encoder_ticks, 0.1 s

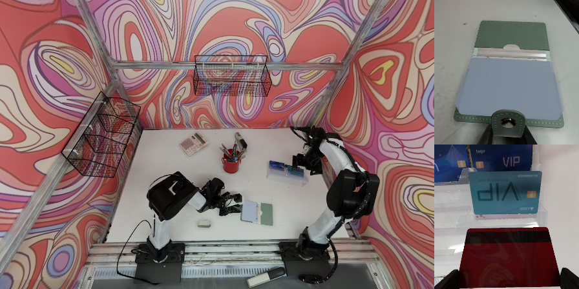R joints -9 100 85 -73 1 8, 321 -354 134, 2 -1 -100, -30 -95 0, 84. L joints -45 111 35 32 43 32, 184 -41 13, -10 -85 -51, -99 11 2, 21. Camera -124 74 888, 63 -1 -77, -2 -100 1
1944,3190,3015,1216,2056,2140,84,1536,3306,2444,2413,2535,2417,21

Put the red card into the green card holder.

1944,3190,3036,1190,2055,2142,79,1536,3306,2444,2413,2535,2417,14
